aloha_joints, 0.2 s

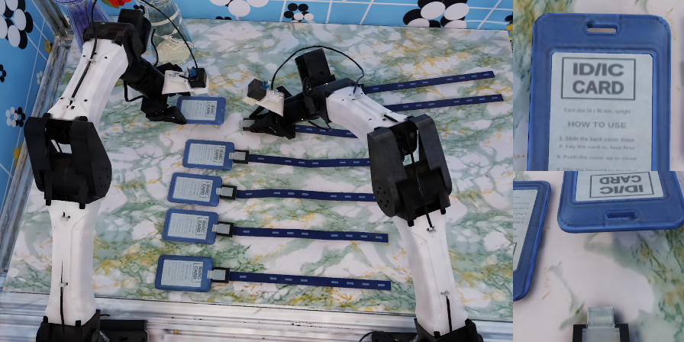R joints 21 146 109 -24 -50 -51, 476 12 15, 2 82 -57, 100 -6 -5, 29. L joints -6 149 137 -75 30 86, 497 170 49, -2 -49 -87, -100 5 -1, 68. Camera 3 -5 852, 39 1 -92, 1 -100 -1
[-0.100, 2.605, 2.397, -1.313, 0.518, 1.505, 0.73, 0.371, 2.541, 1.894, -0.427, -0.865, -0.895, 0.31]

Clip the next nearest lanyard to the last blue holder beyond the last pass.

[-0.108, 2.641, 2.420, -1.316, 0.508, 1.498, 0.57, 0.385, 2.562, 1.929, -0.372, -0.875, -0.866, 0.15]
